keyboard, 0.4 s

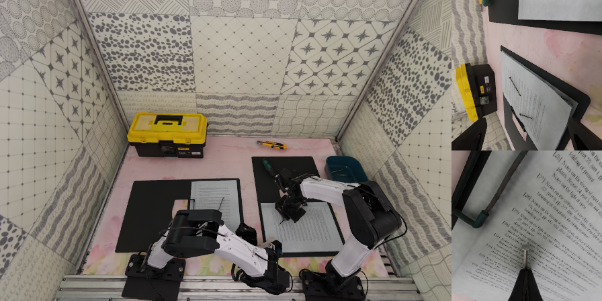R 271 877 416, 1 100 -1, 65 -1 -76, 2. L 87 817 313, -8 55 83, 10 84 -54, 89. Camera 902, 2 75 67, 100 -3 0

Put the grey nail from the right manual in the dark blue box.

R> d41 r36 w21 i1 q4 x2 L> x1
